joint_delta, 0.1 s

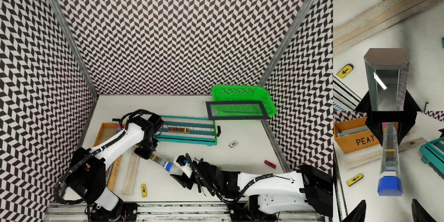R joints 71 71 27 16 11 5, 145 31 138, 44 76 -47, 86 -50 0, 58. L joints -33 88 68 -69 -1 -93, 226 165 124, 1 1 -100, 86 -50 1, 37. Camera -129 80 883, 63 -1 -77, -1 -100 1

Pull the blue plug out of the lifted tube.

R500500500500500500501 L497490497494490495488
